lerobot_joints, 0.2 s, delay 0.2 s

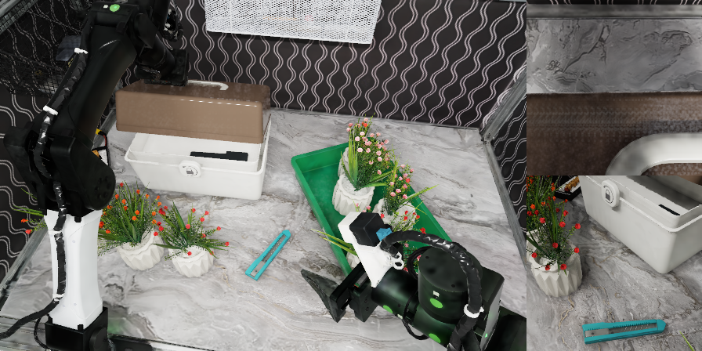R joints 54 33 35 -24 1 0, 160 -92 242, 56 74 -37, 80 -60 0, 100. L joints -5 126 141 -70 -2 -5, 530 264 256, 57 0 -82, 0 -100 0, 39. Camera -75 -21 720, 61 9 -79, 14 -99 0
{"right_j1.pos": 54.4, "right_j2.pos": 32.8, "right_j3.pos": 35.5, "right_j4.pos": -24.2, "right_j5.pos": 1.2, "right_j6.pos": 0.3, "right_grip.pos": 100, "left_j1.pos": -5.4, "left_j2.pos": 125.8, "left_j3.pos": 140.5, "left_j4.pos": -70.3, "left_j5.pos": -2.5, "left_j6.pos": -4.6, "left_grip.pos": 39}

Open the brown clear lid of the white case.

{"right_j1.pos": 54.4, "right_j2.pos": 32.8, "right_j3.pos": 35.5, "right_j4.pos": -24.2, "right_j5.pos": 1.2, "right_j6.pos": 0.3, "right_grip.pos": 100, "left_j1.pos": -5.5, "left_j2.pos": 126.0, "left_j3.pos": 144.1, "left_j4.pos": -74.2, "left_j5.pos": -2.9, "left_j6.pos": -4.7, "left_grip.pos": 40}
